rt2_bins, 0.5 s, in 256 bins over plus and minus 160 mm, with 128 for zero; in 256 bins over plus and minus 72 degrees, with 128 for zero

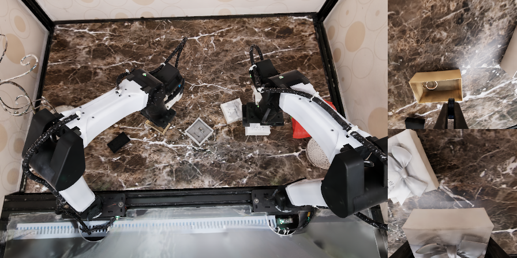R 245 -232 92, -1 0 -100, -3 -100 0, 76. L 270 85 70, -1 0 -100, -63 -78 0, 7. Camera 4 -27 811, 30 0 -95, -3 -100 -1

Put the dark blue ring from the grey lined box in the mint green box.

0 128 128 128 128 128 128 59 133 125 103 128 128 135 247
